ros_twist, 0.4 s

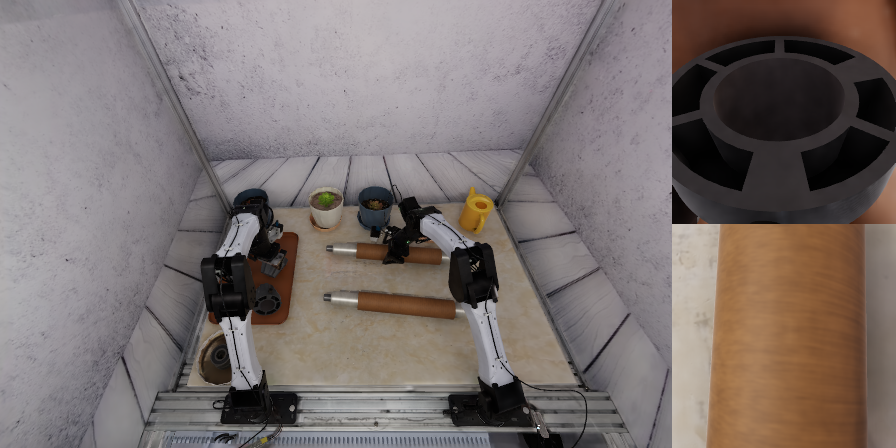R 488 -79 43, 6 53 -85, 100 -9 1, 83. L 421 338 89, 0 4 -100, -35 -93 -4, 87. Camera -123 50 924, 65 5 -76, 1 -100 -5

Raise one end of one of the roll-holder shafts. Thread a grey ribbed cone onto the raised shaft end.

right_twist: {linear: {x: -0.001, y: 0.007, z: -0.013}, angular: {x: 0.00, y: 0.00, z: 0.00}}
right_gripper: {position: 0.083}
left_twist: {linear: {x: 0.001, y: 0.001, z: -0.035}, angular: {x: 0.00, y: 0.00, z: 0.00}}
left_gripper: {position: 0.087}
